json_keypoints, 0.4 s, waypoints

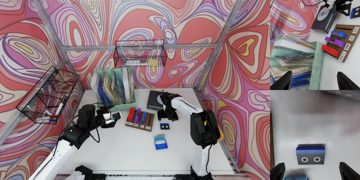R 359 -197 63, 1 1 -100, -2 -100 -1, 89. L 286 148 271, 70 -55 -46, -67 -26 -70, 75. Camera -89 3 843, 70 3 -71, 1 -100 -3
{"right": {"points": [358.0, -197.7, 182.5, 359.9, -142.4, 62.9, 357.6, -251.6, 62.2]}, "left": {"points": [202.6, 213.1, 326.4, 254.6, 135.2, 237.7, 318.0, 160.2, 303.7]}}

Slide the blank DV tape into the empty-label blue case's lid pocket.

{"right": {"points": [352.3, -189.2, 135.5, 353.5, -134.2, 15.6, 351.6, -243.9, 15.5]}, "left": {"points": [202.1, 213.2, 326.8, 254.0, 135.6, 237.4, 318.1, 160.6, 304.5]}}
